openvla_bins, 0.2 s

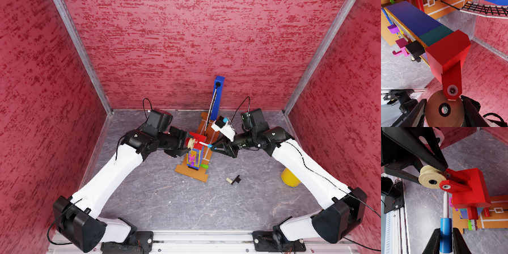R 95 80 736, -80 25 55, 35 -55 76, 13. L -6 63 739, 69 12 72, 26 -96 -8, 44. Camera 893, 1 -64 -77

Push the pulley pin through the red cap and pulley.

128 128 128 128 128 128 0 129 127 133 128 128 128 0
